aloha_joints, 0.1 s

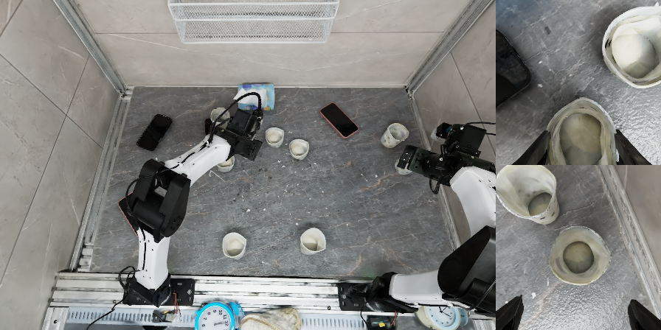R joints -22 92 66 -34 0 0, 370 -458 113, 46 -18 -87, -38 -93 -1, 90. L joints -29 124 91 -28 0 1, 464 58 38, 42 -23 -88, -48 -88 0, 56. Camera 23 36 842, 42 3 -91, 2 -100 -2
[-0.501, 2.166, 1.589, -0.488, 0.005, 0.011, 0.62, -0.387, 1.612, 1.144, -0.586, -0.006, -0.005, 0.99]

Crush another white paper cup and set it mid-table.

[-0.501, 2.166, 1.588, -0.488, 0.005, 0.010, 0.57, -0.392, 1.630, 1.158, -0.591, 0.002, -0.006, 1.00]
